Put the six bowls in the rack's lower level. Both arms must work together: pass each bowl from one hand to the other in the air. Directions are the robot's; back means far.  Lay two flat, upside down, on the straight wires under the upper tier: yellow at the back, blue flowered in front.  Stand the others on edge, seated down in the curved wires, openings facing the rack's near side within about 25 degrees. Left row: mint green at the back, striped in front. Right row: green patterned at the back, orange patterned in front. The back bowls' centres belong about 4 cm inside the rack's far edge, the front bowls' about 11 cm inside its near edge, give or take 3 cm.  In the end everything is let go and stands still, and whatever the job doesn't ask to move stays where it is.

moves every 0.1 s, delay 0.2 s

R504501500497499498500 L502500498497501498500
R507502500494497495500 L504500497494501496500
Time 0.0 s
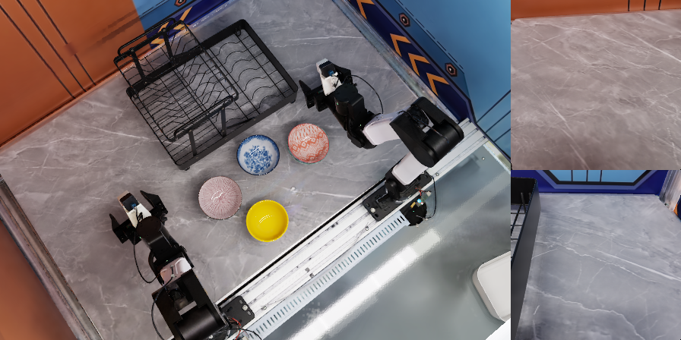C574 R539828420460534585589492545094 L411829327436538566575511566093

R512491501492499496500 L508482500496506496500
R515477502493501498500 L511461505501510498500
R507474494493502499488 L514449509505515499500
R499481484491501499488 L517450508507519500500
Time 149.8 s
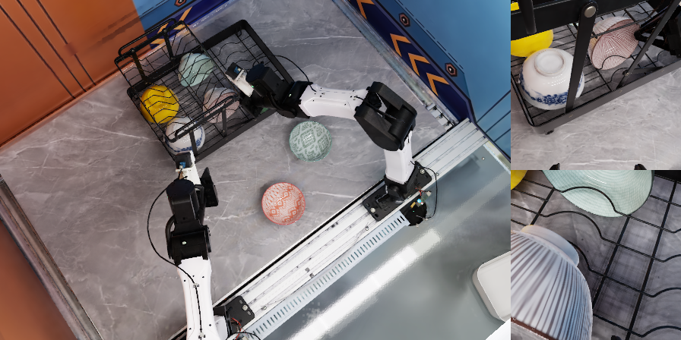C574 R485830407441570539555499584020 L461799341501560580598485510041

R516493492 L526511513490497495500
R520491494501498499505 L523513511490495496500
R525491494502497499505 L526514511489495496500
R532489494502497498500 L534516515487495496500
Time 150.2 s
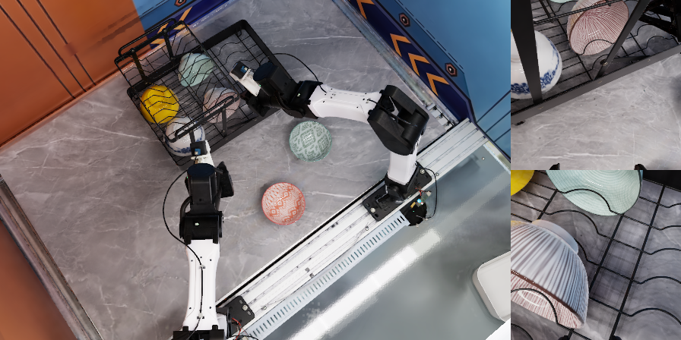C574 R489824405440569540554498584021 L471803345504569572597481513041

R523491495502497499500 L527513511490497496500
R523489494502496499505 L524515508489495496500
R527491491502496499505 L526516508487495496500
R535490489502496498500 L535518512485496496500
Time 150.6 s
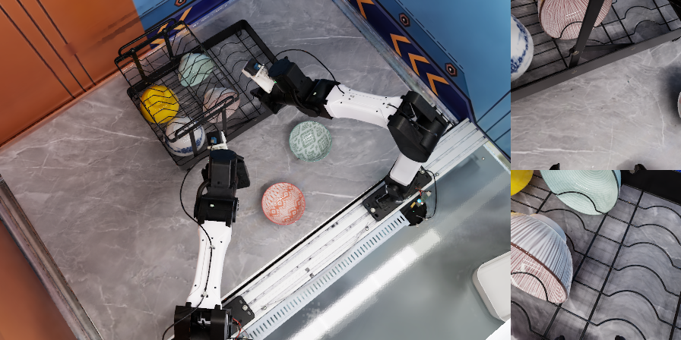C574 R497818405438567542553495585025 L480807349506575566597479515041

R525493492502497499500 L529516508488497497500
R523490491502496499505 L527518505488497498500
R525492490502495499505 L527518506487496498500
R532491488502495498500 L533518511486496498500
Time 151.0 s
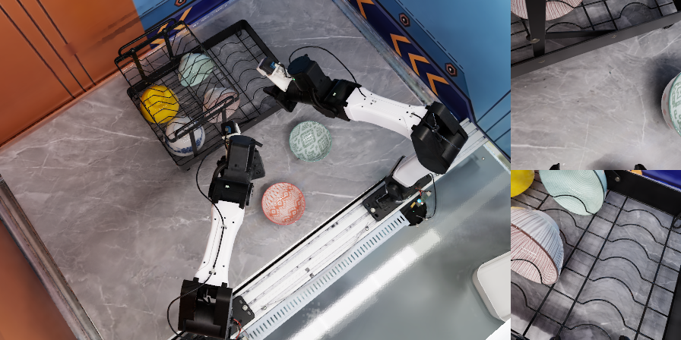C574 R506809404436563544551492586030 L491811353509582556595477519041

R534485488503495499505 L537522510485497497500
R532483487504494500505 L536524507484497497500
R531488486503494499500 L532523505483496497500
R532491485502494499500 L533522506484497497500
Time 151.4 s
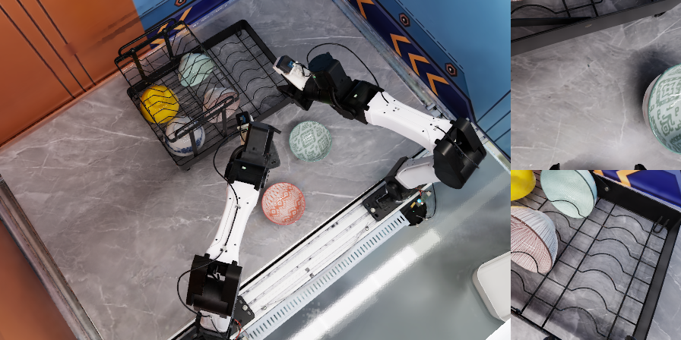C574 R515802402434559546549488586036 L500814359510587549594476523041

R531491485502493499500 L533523505485497497500
R530492485502493499500 L532524504485498497500
R527492487502494499505 L526522501487498498500
R521496488501495499505 L519519498490499499500
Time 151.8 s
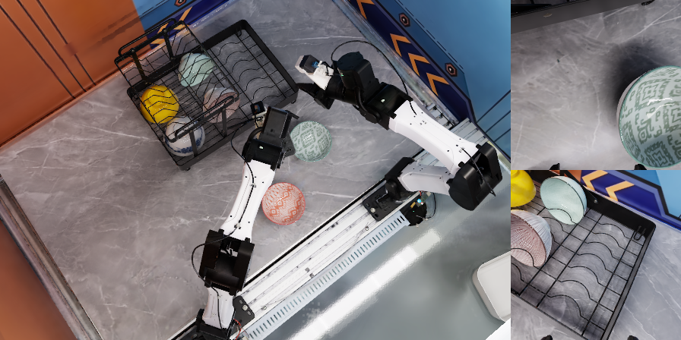C574 R528791400430552549547482586037 L511819366513591539593475528041

R517500490500496499500 L513515495492499500500
R512502492499496499500 L511513495493499500500
R509503494498497499500 L510512497494500500500
R504506495498497499500 L508512496494500501500
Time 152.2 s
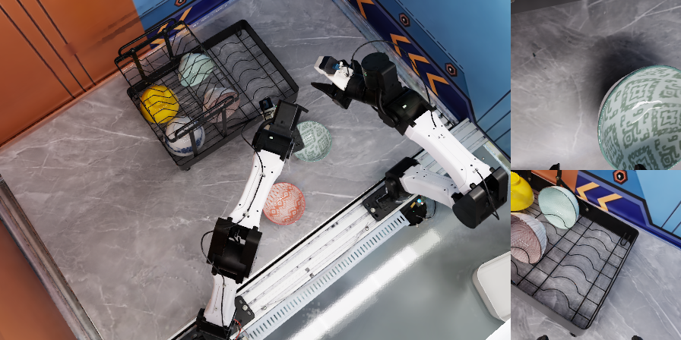C574 R535785398428547551547478586042 L515821367515593535592474530041

R503505497498498499500 L506513494494500501500
R502504498 L506512493495500501500
R503503499498499500500 L505511492495500501500
R503501499499499501500 L505511492495500501500
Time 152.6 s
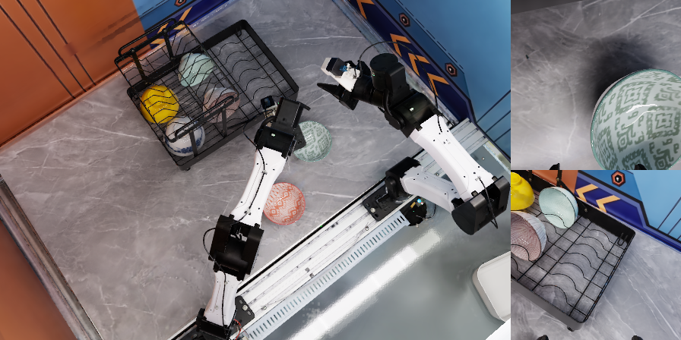C574 R538784397428547551546477586042 L516821368515593534592474530041

R503499500 L505511492495501501500
R502499500500499501500 L504510493496501501500
R500502500 L502508496497500501500
R497504500 L500503498
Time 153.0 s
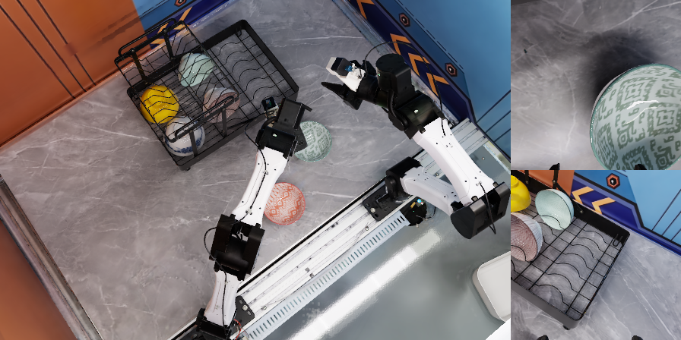C574 R541782397428545553547476585042 L517823367515593532592475531041

R497505500
R496506501497499500500
R497506501497499500500
R497506501497499500500
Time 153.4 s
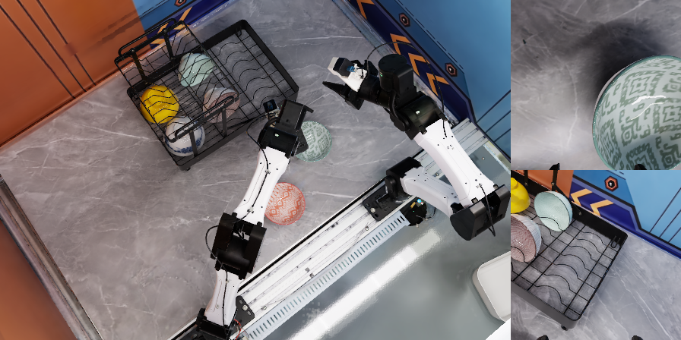C574 R541781397428544553547475585042 L517825366515594530592476531041

R497506501497499499500
R497506501
R498504501
hold
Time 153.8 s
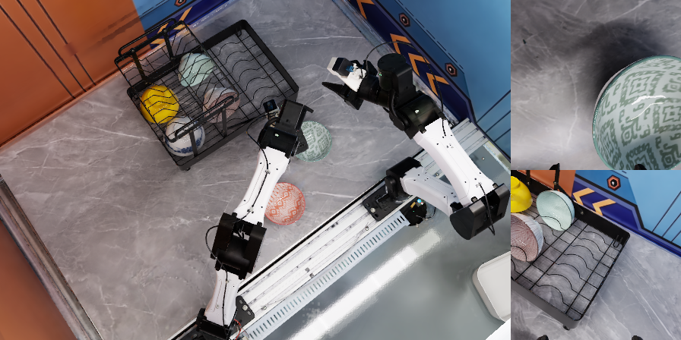C574 R540783397428545552546476585042 L517824366515594530592476531041

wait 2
L501503504501500500500
L503507507503500499500
L505517510
L506527511
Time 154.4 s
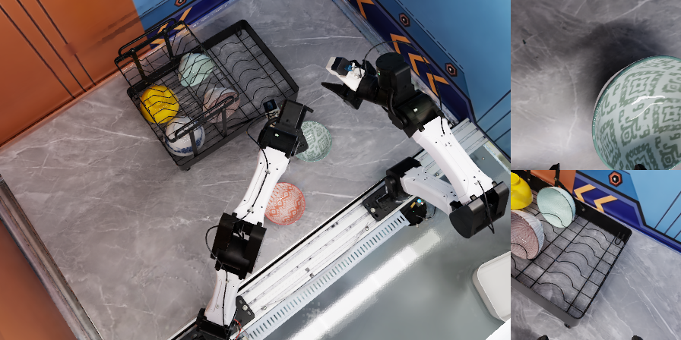C574 R540783397428546552546477586042 L517824366515594530592476531041

L504529506
L503532503
L503528502499500501500
L503524503
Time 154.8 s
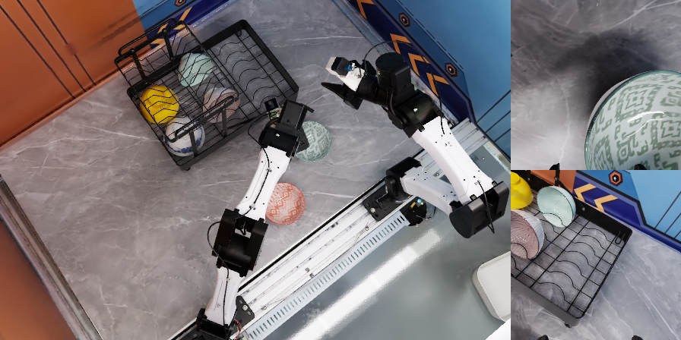C574 R540783397428546551546477586042 L519830369515593532592474531041

L503524503
L503522501
L503521500498500501500
L503520500
